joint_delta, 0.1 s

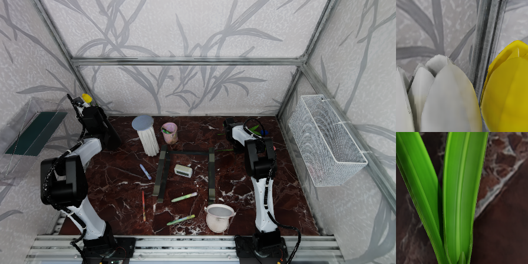R joints 10 135 103 -52 31 96, 474 -309 15, 17 -49 -85, -99 -7 -16, 2. L joints 9 104 71 30 -30 -10, 524 467 277, 78 62 -7, 62 -77 14, 15. Camera -119 -54 885, 64 0 -77, 0 -100 0

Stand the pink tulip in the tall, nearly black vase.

R499497508464494496498 L497502489508492494511
